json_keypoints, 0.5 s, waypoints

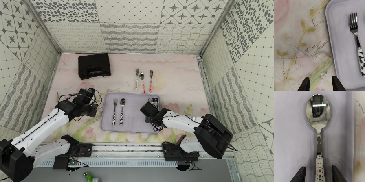R 204 -155 26, 43 -1 -91, -3 -100 0, 40. L 217 210 109, 40 -9 -91, -22 -98 0, 34. Camera -113 -36 929, 48 -2 -88, 0 -100 2
{"right": {"points": [153.2, -153.8, 134.5, 205.1, -125.6, 25.9, 203.3, -185.1, 25.9]}, "left": {"points": [168.5, 220.8, 218.8, 210.6, 183.4, 109.5, 222.4, 235.6, 109.3]}}

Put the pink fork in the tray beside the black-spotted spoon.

{"right": {"points": [201.9, -156.5, 173.9, 255.2, -122.6, 66.7, 253.1, -187.9, 65.0]}, "left": {"points": [168.9, 221.3, 219.1, 211.3, 183.6, 110.0, 223.2, 235.8, 109.7]}}
